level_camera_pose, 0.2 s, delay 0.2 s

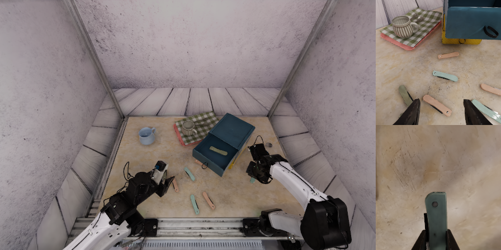R 354 808 356, 13 97 22, 84 1 -54, 23. L -95 705 310, 57 46 68, 78 -4 -62, 48. Camera 903, 0 75 66, 100 0 0
R588702339513597522584501446023 L476676328557546568578496438048

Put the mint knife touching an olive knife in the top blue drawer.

R584681332504595530596504474000 L476676327557546568578496438049
